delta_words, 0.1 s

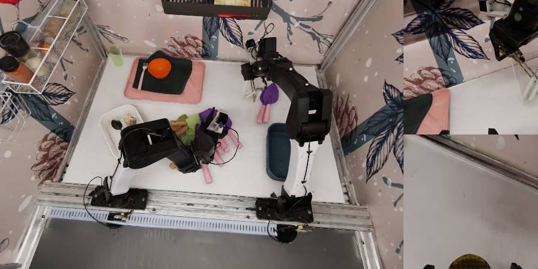R 217 714 687, -16 74 65, 94 -9 33, 55. L 65 689 448, 24 -6 97, 93 29 -22, 26. Camera 843, 1 89 45, 100 -1 0

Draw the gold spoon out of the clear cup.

R left 2 up 4 away 7 tipaway 1 ccw 1 open 1 L left 1 up 3 near 4 tipaway 1 ccw 1 open 1
